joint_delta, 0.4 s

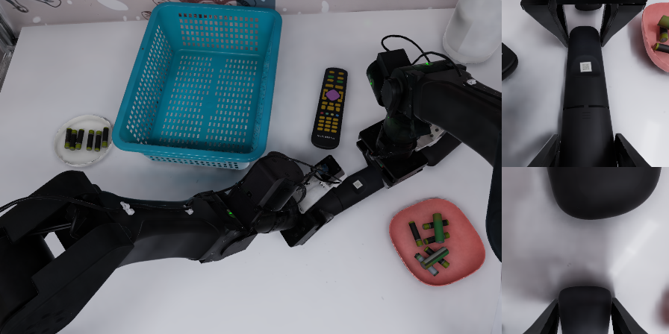R joints 14 122 88 -56 1 72, 382 -215 16, -1 -1 -100, -86 -52 1, 47. L joints -49 118 61 17 8 6, 311 -97 23, 38 -66 -65, -86 -51 1, 49. Camera 10 -15 724, 47 4 -88, 3 -100 -3

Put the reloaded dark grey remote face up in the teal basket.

R505499499500496499454 L501472461502499496489
